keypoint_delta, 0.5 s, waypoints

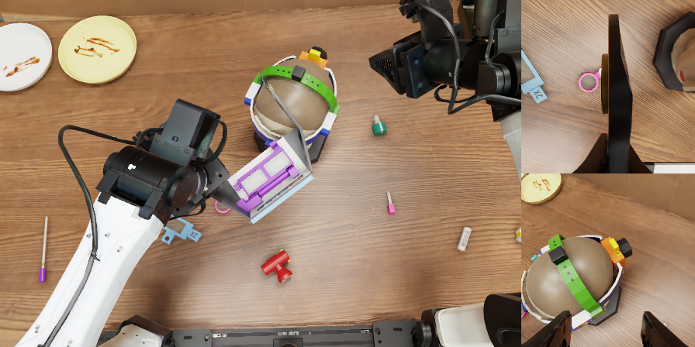R 172 556 373, -51 66 55, 81 15 57, 43. L -111 678 224, 8 95 32, 79 -25 55, 5. Camera 888, -3 94 33, 100 3 0

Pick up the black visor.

R602548437524504529540489521 L601565481492509475494500492
